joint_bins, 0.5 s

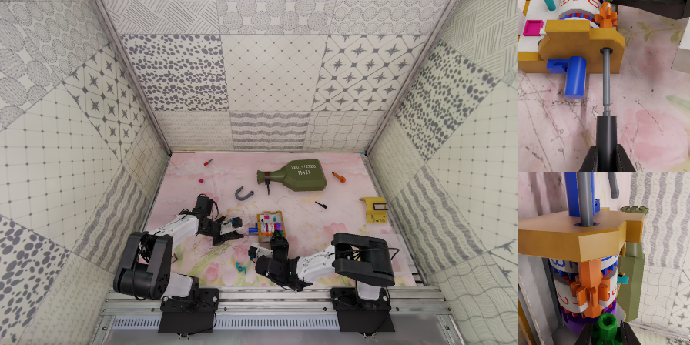R joints 79 106 39 17 68 -40, 215 -14 62, 95 5 -30, 30 0 95, 22. L joints -9 81 35 -31 42 73, 215 155 55, 6 -71 -70, -100 -6 -1, 14. Camera -128 62 882, 63 0 -77, 0 -100 0

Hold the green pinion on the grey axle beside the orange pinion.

129 129 128 126 130 130 0 128 128 128 128 128 128 0
